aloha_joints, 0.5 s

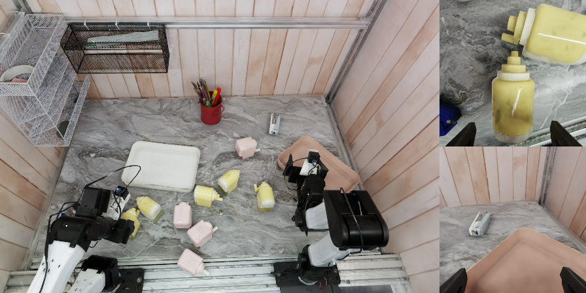R joints -2 91 9 73 10 2, 355 -344 108, 97 -20 -14, -21 -98 -1, 94. L joints -10 38 34 -65 3 9, 144 272 93, 32 -11 -94, -33 -95 0, 75. Camera -125 -12 932, 55 -3 -83, -4 -100 1
[-0.174, 0.667, 0.591, -1.138, 0.048, 0.158, 0.80, -0.033, 1.580, 0.159, 1.271, 0.175, 0.032, 1.00]

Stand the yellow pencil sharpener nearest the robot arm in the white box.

[-0.196, 0.713, 0.445, -0.921, 0.049, 0.149, 0.79, -0.033, 1.580, 0.159, 1.271, 0.175, 0.032, 1.00]
